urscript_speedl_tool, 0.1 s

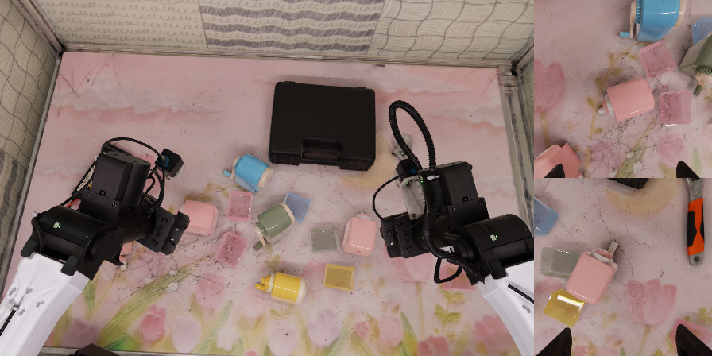R 244 730 185, -9 94 32, 96 1 26, 77. L -176 716 204, 21 90 37, 87 0 -49, 77. Camera 911, 0 94 35, 100 0 0

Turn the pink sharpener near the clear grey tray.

speedl(in_tool([0.001, -0.066, 0.088, -0.12, -0.40, 0.54]), a=5) # right
rq_move(49) # right
speedl(in_tool([0.055, 0.112, 0.054, -0.27, 0.32, 0.49]), a=5) # left
rq_move(47) # left
